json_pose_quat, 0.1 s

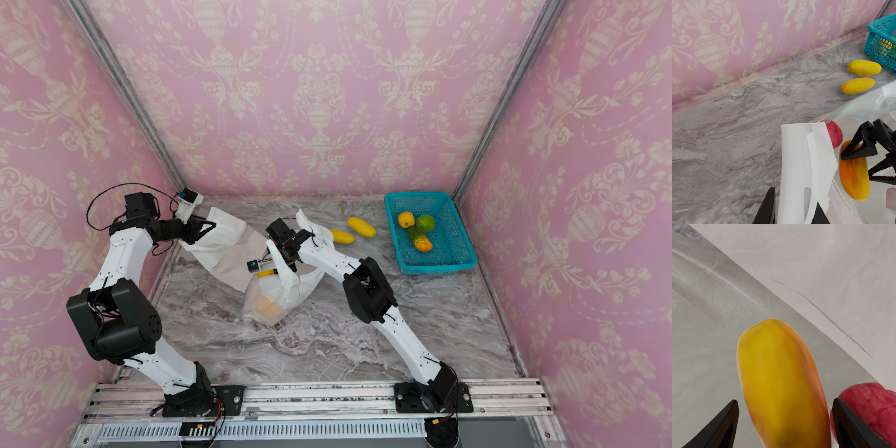R 386 161 40, 15 50 -85, 88 33 35, 67. L 435 335 220, 62 -56 -55, -61 -78 12, 17. Camera -110 -45 880, 63 -1 -77, -1 -100 0
{"right": {"position": [0.386, 0.161, 0.040], "rotation": [0.071, -0.516, -0.813, -0.260], "gripper": 0.067}, "left": {"position": [0.435, 0.335, 0.220], "rotation": [0.202, 0.842, -0.260, 0.429], "gripper": 0.017}}

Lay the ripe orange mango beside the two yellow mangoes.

{"right": {"position": [0.388, 0.169, 0.028], "rotation": [0.068, -0.531, -0.805, -0.256]}, "left": {"gripper": 0.012}}
